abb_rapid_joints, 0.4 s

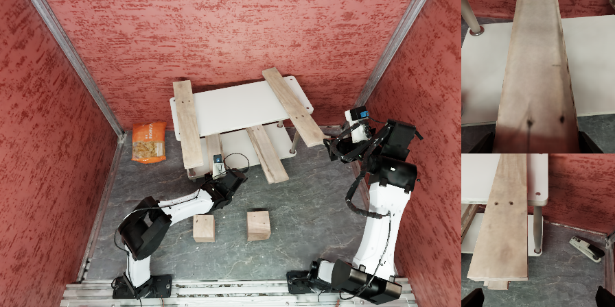R joints -23 77 98 -58 -31 -22, 347 -352 402, 83 21 -52, 26 -97 2, 92. L joints -48 112 72 -10 -45 -39, 398 34 119, 83 12 -54, 14 -99 -2, 65. Camera -99 -18 1005, 56 0 -83, -3 -100 -2
T_ROB_R: MoveAbsJ [-22.7,76.5,97.8,-58.2,-31.4,-22.0], vmax, fine, tool0;
T_ROB_R: g_MoveTo 91.7;
T_ROB_L: MoveAbsJ [-48.3,112.1,71.6,-9.8,-45.0,-38.9], vmax, fine, tool0;
T_ROB_L: g_MoveTo 65.5;

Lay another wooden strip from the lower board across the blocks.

T_ROB_R: MoveAbsJ [-29.1,71.1,86.3,-56.6,-39.9,-28.2], vmax, fine, tool0;
T_ROB_R: g_MoveTo 93.1;
T_ROB_L: MoveAbsJ [-48.9,110.6,72.6,2.1,-52.2,-28.7], vmax, fine, tool0;
T_ROB_L: g_MoveTo 47.4;
